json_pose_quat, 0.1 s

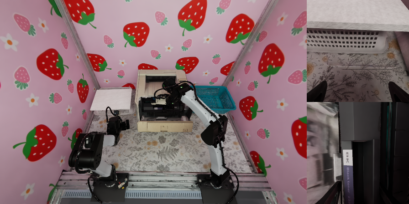R 395 -6 209, 23 34 -91, 97 1 25, 59. L 372 304 62, 84 5 -53, 7 -100 3, 95. Camera -127 55 888, 64 1 -77, 1 -100 0
{"right": {"position": [0.395, -0.006, 0.209], "rotation": [0.036, -0.673, -0.709, -0.209], "gripper": 0.059}, "left": {"position": [0.372, 0.304, 0.062], "rotation": [0.006, -0.875, -0.038, -0.482], "gripper": 0.095}}

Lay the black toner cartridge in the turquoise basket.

{"right": {"position": [0.393, -0.006, 0.206], "rotation": [0.036, -0.673, -0.710, -0.206], "gripper": 0.058}}
